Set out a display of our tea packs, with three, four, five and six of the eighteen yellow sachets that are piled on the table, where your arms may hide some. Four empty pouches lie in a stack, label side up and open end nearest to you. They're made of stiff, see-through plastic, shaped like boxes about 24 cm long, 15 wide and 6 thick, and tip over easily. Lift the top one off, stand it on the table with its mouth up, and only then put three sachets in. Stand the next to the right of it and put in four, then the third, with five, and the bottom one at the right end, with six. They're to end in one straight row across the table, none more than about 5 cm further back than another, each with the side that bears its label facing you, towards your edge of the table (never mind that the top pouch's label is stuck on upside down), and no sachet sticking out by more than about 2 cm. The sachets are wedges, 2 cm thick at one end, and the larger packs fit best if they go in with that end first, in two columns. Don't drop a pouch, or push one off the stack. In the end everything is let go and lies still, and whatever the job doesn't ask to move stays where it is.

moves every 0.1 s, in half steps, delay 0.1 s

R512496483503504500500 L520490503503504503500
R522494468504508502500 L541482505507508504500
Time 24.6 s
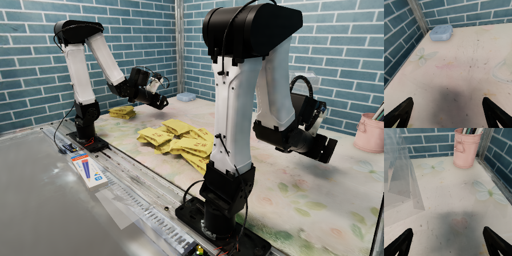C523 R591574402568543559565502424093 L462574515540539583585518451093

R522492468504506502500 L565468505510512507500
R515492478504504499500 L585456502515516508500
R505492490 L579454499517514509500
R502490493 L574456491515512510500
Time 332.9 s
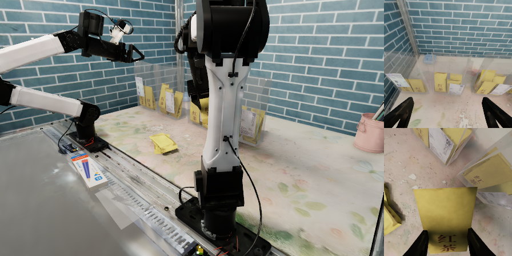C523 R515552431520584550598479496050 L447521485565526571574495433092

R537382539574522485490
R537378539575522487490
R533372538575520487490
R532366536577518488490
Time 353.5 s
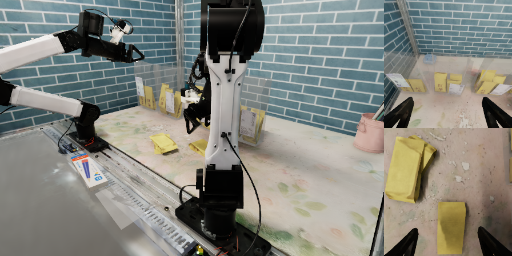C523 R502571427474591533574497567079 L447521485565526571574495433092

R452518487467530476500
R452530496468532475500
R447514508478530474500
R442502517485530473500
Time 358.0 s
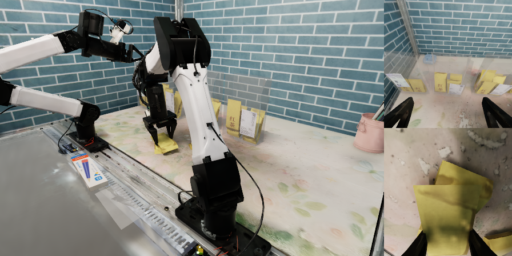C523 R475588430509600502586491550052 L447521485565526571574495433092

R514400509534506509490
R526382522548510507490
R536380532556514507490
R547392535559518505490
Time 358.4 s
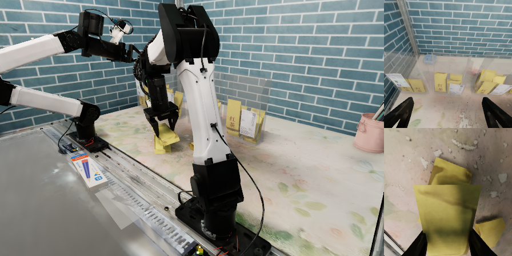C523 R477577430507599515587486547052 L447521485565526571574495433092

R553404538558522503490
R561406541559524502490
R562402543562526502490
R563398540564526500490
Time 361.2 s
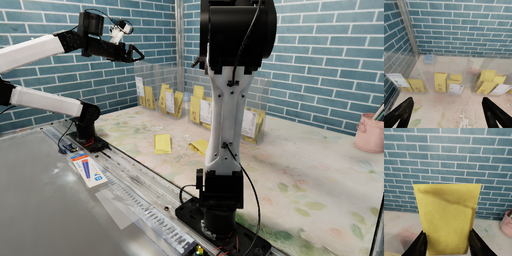C523 R546515447561501579579497439052 L447521485565526571574495433092

R536498491515510508490
R525496482513508505490
R515496478511504503490
R513496476510504502490
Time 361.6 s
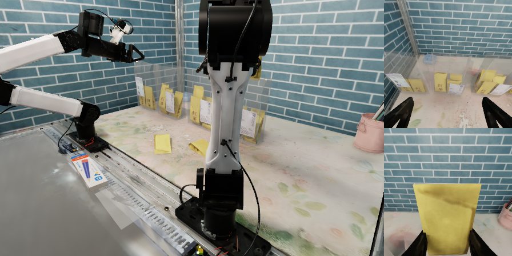C523 R551521447564506576576499435052 L447521485565526571574495433092

R512486478511504500490
R509478480513504499490
R510476482513504499490
R510476482513504499490
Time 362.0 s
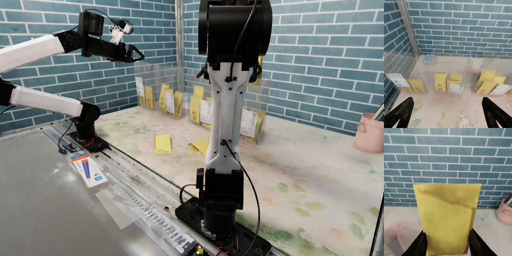C523 R551525446565508576576498435052 L447521485565526571574495433092

R510476482513504499490
R510476482513504499490
R510472482513504499490
R510470485514504498490
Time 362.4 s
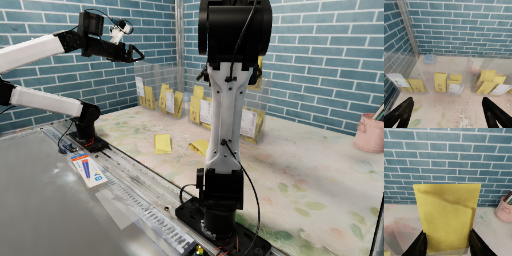C523 R551527445565510575576497435052 L447521485565526571574495433092

R510470485513504499490
R510468485513504499490
R510470485513504499490
R510470485513504499490
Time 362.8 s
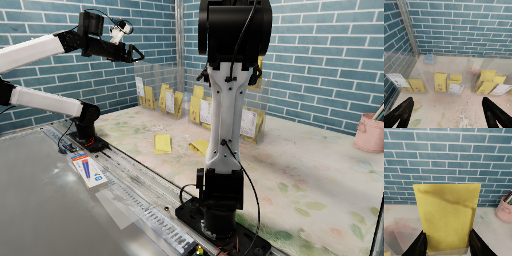C523 R552527445565509575576497435052 L447521485565526571574495433092

R509470486511502497490
R503472492510500499490
R500478497507500499490
R499490501
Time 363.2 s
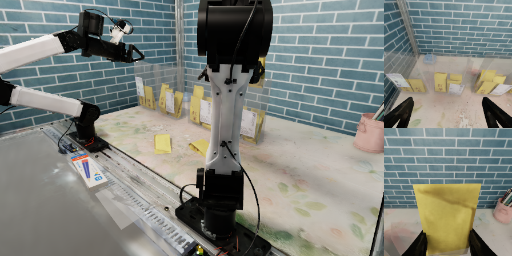C523 R553524443567505574575500433052 L447521485565526571574495433092

R497498503
R499500501
hold
hold
R499500501500500500531 L509506497500504506500
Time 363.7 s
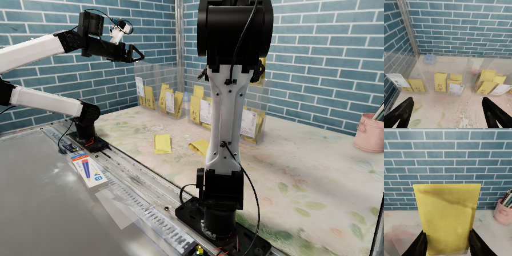C523 R553523443567505574575501433052 L447521485565526571574495433092

R500500503500500500531 L516514496500508511500
R493480496500500500521 L526524489502516520500
R488462487 L534532484503522530500
R494458479497496500500 L537540476507528537500
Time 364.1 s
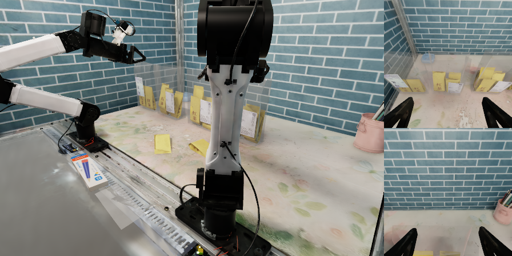C523 R553523442567505574574500433081 L449523485567529568571499430092

R498458474497494500500 L536542468510532540500
R503474477493490501500 L531540465514534539500
R505490482487488501500 L528538463517536539500
R506498483486486502500 L524540461517538539500
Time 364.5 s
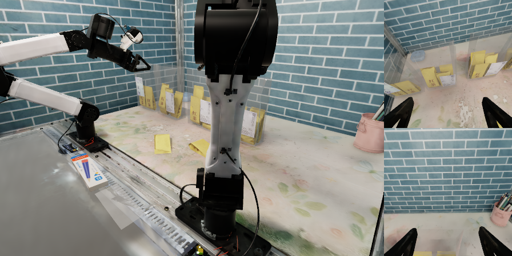C523 R553516437566504575575502434081 L455529480572539557557513419092

R505496485486484502500 L524544458517538542500
R505498482486482502500 L524546458516540540500
R508502479486480502500 L522546457516540540500
R509508475486478502500 L521544458517540539500
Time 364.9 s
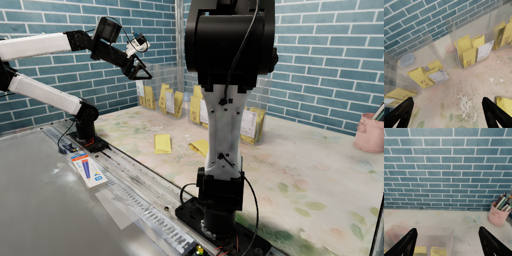C523 R556515433563507577578500437081 L459535474574549546536528411092

R509512475484476504500 L520542457517540539500
R506522475482476504500 L518540458519540537500
R505530476480474505500 L517540459519540537500
R502534476480474505500 L515540461517540536500
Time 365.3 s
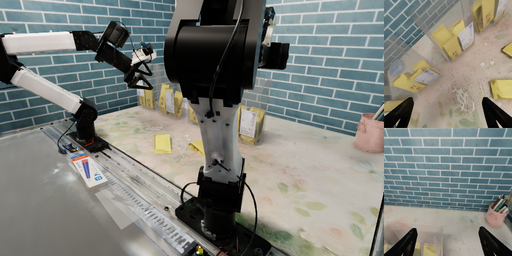C523 R561513427558510581581499441081 L463542467573560534511539408092

R502536473480474505500 L515540461517540536500
R498536472480474505500 L514540459517540536500
R498538472480476508500 L513540458517540536500
R497538470480476508500 L511540459517540536500
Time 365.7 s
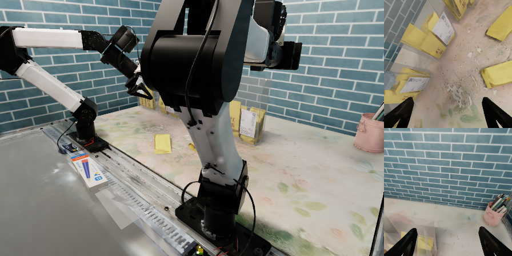C523 R565513421553514584585497447081 L467549460567571523484545412092

R498538472480476508500 L510540461516540534500
R498534469483474508500 L508540462516540534500
R495528469484474507500 L507542461516540534500
R492522469487474507500 L507540461516542534500
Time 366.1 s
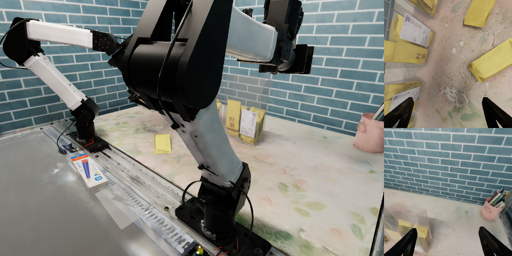C523 R568517414548521585588496452081 L470556454557581515458545421092

R491518470490474507500 L505540462516542534500
R491514470490474507505 L502540462516542534500
R491512470490474507505 L501540460517542533500
R490508469491472505500 L500540462517544533500
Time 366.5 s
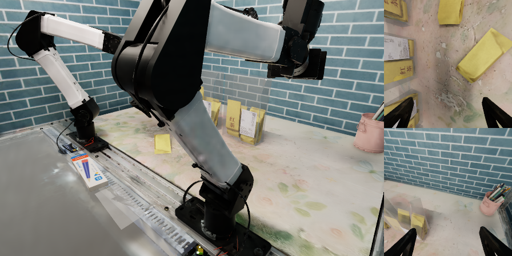C523 R571520408542527587590497457084 L472563448546588510435541436092

R490508469494472505500 L500540465517544533500
R488510470494474505500 L498540466517544533500
R487512471494474508500 L497540465517544533500
R487512471496474507500 L495542466519544534500
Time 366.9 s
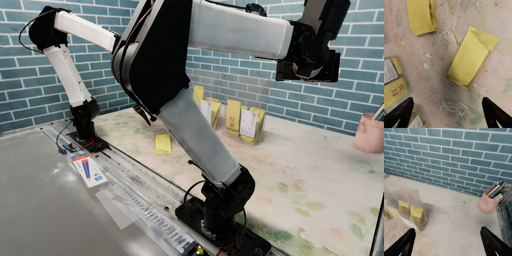C523 R574521401537529588593497463086 L474569442534594509418534455092

R488512470496474507500 L494546467520544536500
R487514471497474508500 L492552471519542537500
R485510473498476510500 L489558474519538540500
R482508484500478508500 L485542487513526531500
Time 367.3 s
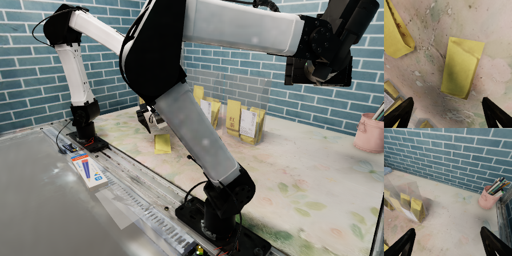C523 R576522393531532590595498468086 L477578435520597511405521478092

R476502489504480507505 L483540494511518529500
R473498492505482506505 L482536501508510526500
R478494491505486506500 L483538500506508527500
R480496494504488507500 L480530499505506523500
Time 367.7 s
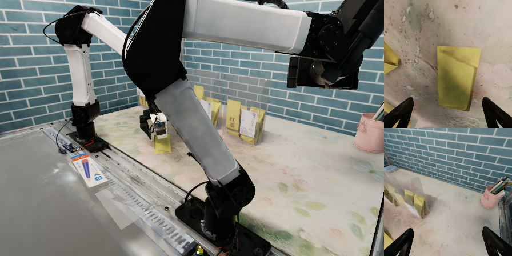C523 R575523391527532591596498472090 L477583435512598513402514485092

R480492494505488506500 L480524499505506520500
R482490492507488507500 L480520499504504518500
R483490491507490507500 L482524498505504520500
R483490494507490507500 L480522499505504520500
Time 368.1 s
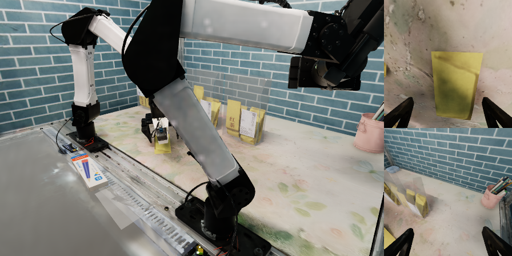C523 R575522389525530592596499474090 L477587435506599514401508486092

R482492492507490507500 L480520499504504518500
R482490490507488507500 L479518501504502518500
R482490487508488506500 L479518501504502518500
R483490494508488506500 L479514501504502516500
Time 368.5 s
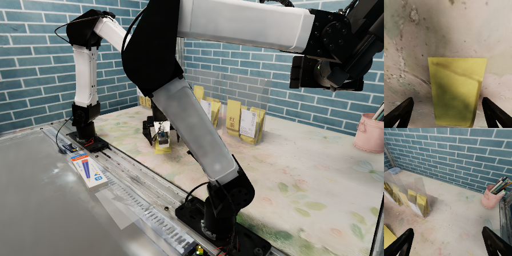C523 R575521386525529593597499474090 L478590434503599515401505486092

R482496501507490507500 L477510502504502516500
R483496505505490509500 L477504502504502513500
R484498504505492509500 L477504502504502513500
R484498504504492510500 L476504501504502513500
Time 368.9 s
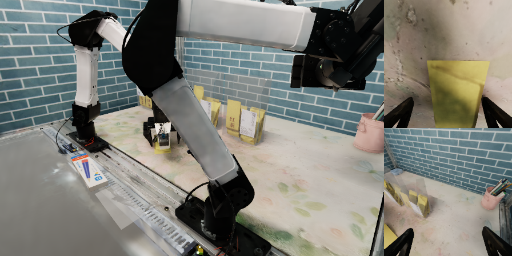C523 R574521386524528593597499475090 L478591434502599515401504486092

R486498502503492509500 L476504501504502513500
R489498503504494507500 L479504501503502511500
R493498501501496504500 L483504502501502510500
R496500501 L489502503501502507500
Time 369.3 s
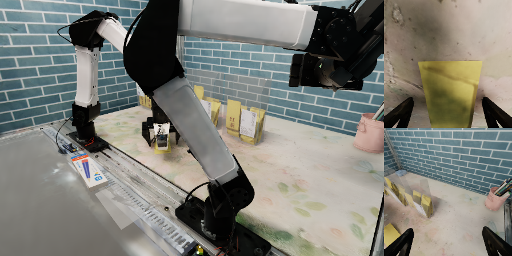C523 R573520386520527594598502478090 L476591434499599516401501487092

L494500500
hold
hold
hold
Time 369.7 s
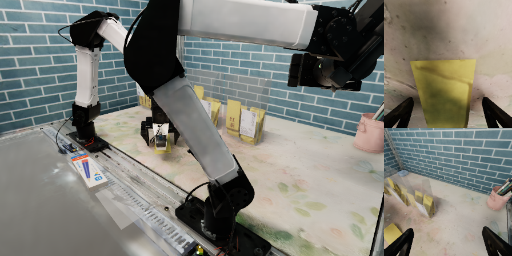C523 R572520386519527594598504479090 L475591435496599516401498487092

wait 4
L501498501
L501498501499498499460
L501498501499498499460
L501498501499498499465
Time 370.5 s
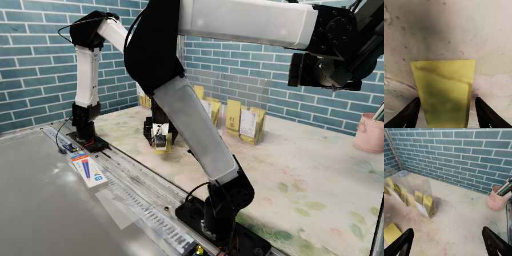C523 R572520386519527594598504479090 L475591434496599516401498488065

L501500501501498499484
L500500500501500499486
L500500500501500499487
L500500500499500499488
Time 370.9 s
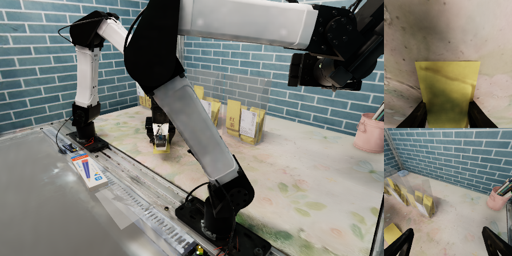C523 R572520386519527594598504479090 L475591434497599516401499488052

L500500500499500499488
L500482500497500491490
L500462500496500484490
L506440500495496472490
L511424500493492463490
L523426501491484459490
L532434502488476459490
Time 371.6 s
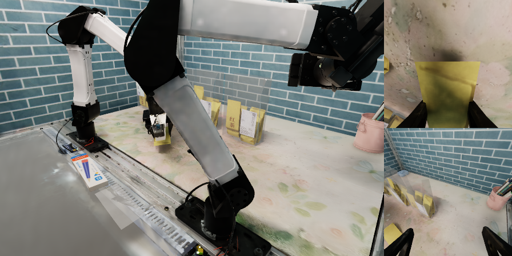C523 R572520386519527594598504479090 L476582434510599514402512487052

L541442503486470459490
L548444504484468457490
L554442507484464454490
L556438507483464453490
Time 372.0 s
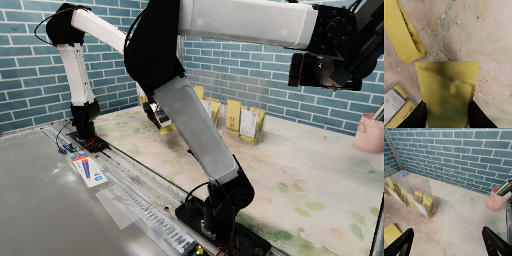C523 R572520386519527594598503479090 L481572434528595510408530475052

L559436507483462453490
L562432510482460451490
L565428513482460451490
L569420515482460449490
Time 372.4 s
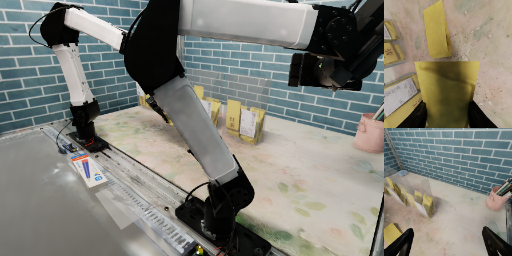C523 R572520386520527594598503479090 L488565435544589510421544458052

L575412515480460447490
L577404515479460443490
L583396515479460440490
L582392516479460437490
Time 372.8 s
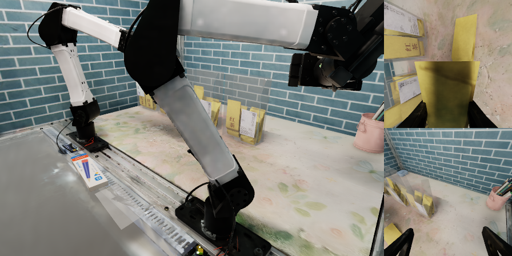C523 R572520386520527594598503479090 L496556436559579513440554441052

L582388516481460436490
L582384516479462434490
L580380515479462434490
L580378515478464433490
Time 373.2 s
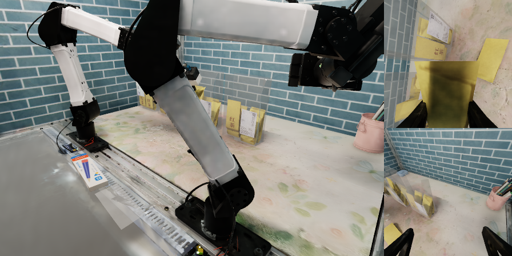C523 R572520386520527594598503479090 L503548438571568519461560430052

L579378516478466433490
L576384513479468434490
L572384515478470436490
L569380515478470433490
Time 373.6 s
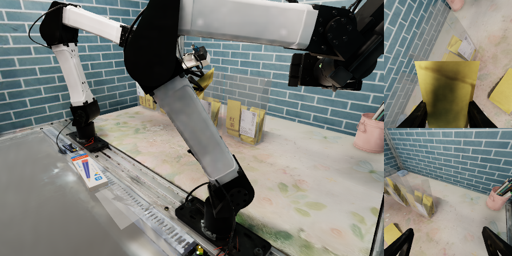C523 R572520386520527594598503479090 L513536441582551526488561422052

L565376516476470431490
L560376517474470431490
L557378520474470431490
L553380521472470433490
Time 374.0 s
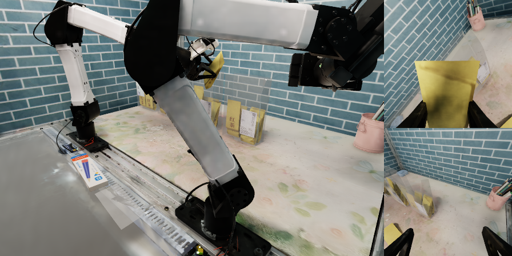C523 R572520386520527594598503479090 L521525443588533534512555417052

L553388524471470434490
L549396525469468435490
L550408527466468438490
L547418530465466440490
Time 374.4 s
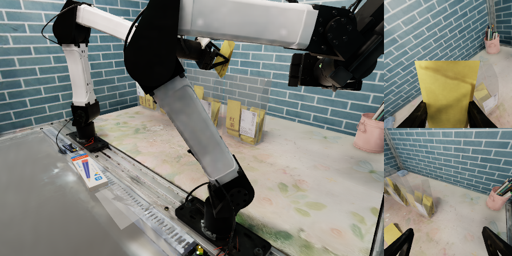C523 R572520386520527594598503479090 L531514446588515546538538416052

L547430530463464444490
L547442530462464445490
L547460530463462447490
L546476528462462448490
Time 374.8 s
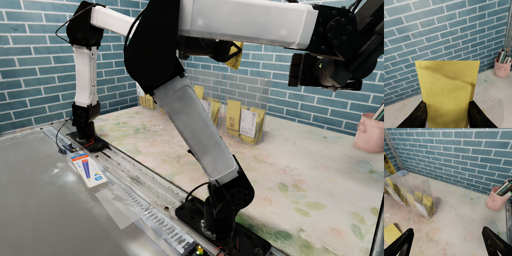C523 R572520386520527594598503479090 L540509449581505559557516420051

L539510527469466461490
L531530521474470470490
L518530516481478477490
L507526516488484484490
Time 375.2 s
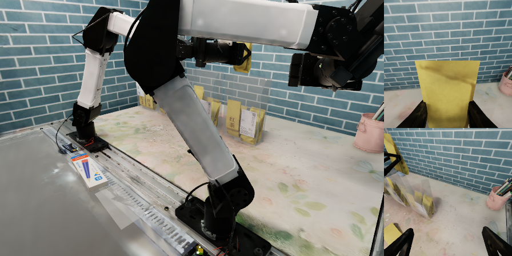C523 R572520386520527594598503479090 L546515452572505569569503427051

L497516514493490490490
L494512514495492491490
L494520514496494496490
L495522510497496497490
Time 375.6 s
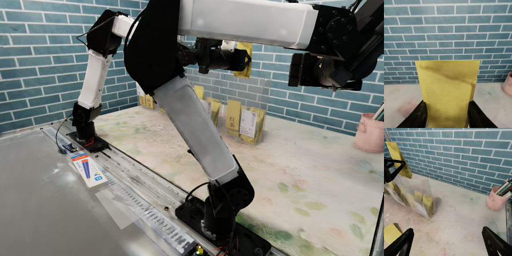C523 R572520386520527594598503479090 L546520453570507572572501430051

L497520511
L497518511500496497490
L498516513500496497490
L498516513500496497490
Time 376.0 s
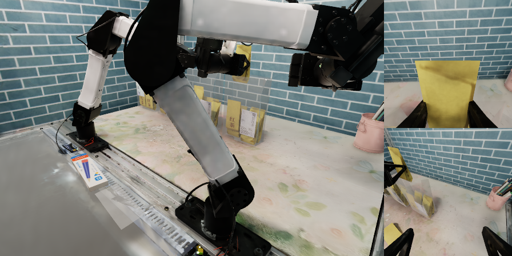C523 R572520386520527594598503479090 L545523453569508572572503430051

L498516516
L500516514500494497490
L500510514499496496490
L500504511497496494490
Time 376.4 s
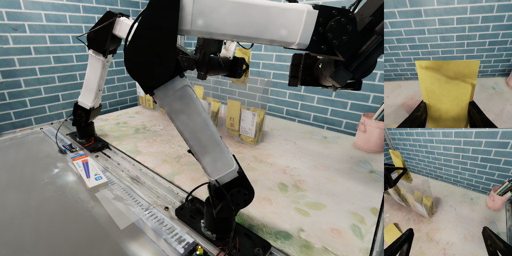C523 R572520386520527594598503479090 L545525454569509572572504431051

L501504510499496496490
L501504510499496496490
L501504510499496496490
L501502510499496496490
L501502507
hold
